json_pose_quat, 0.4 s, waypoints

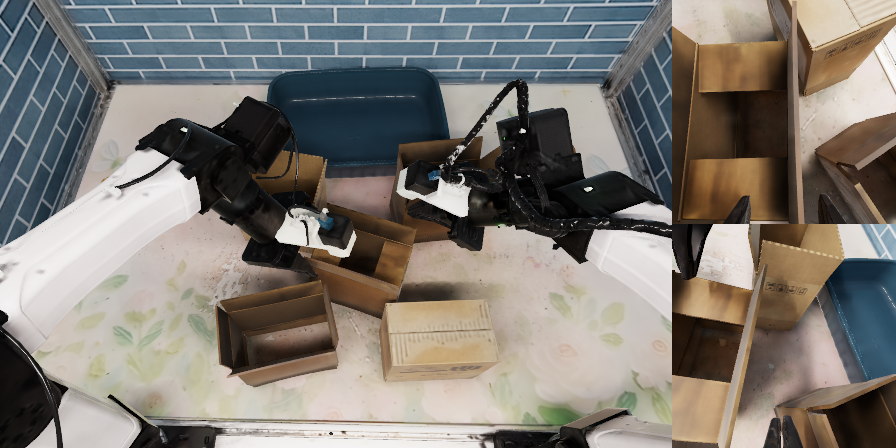R 311 -91 181, 29 71 -64, 96 -20 22, 0. L 244 57 165, -14 -56 -82, -94 33 -6, 38. Camera -2 10 715, 48 3 -88, 2 -100 -2
{"right": {"position": [0.311, -0.091, 0.181], "rotation": [0.182, -0.672, -0.608, -0.381], "gripper": 0.000}, "left": {"position": [0.244, 0.057, 0.165], "rotation": [0.229, 0.545, -0.782, 0.198], "gripper": 0.038}}

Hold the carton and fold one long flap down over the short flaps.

{"right": {"position": [0.306, -0.088, 0.177], "rotation": [0.197, -0.674, -0.607, -0.372]}, "left": {"position": [0.241, 0.057, 0.169], "rotation": [0.229, 0.541, -0.784, 0.199]}}
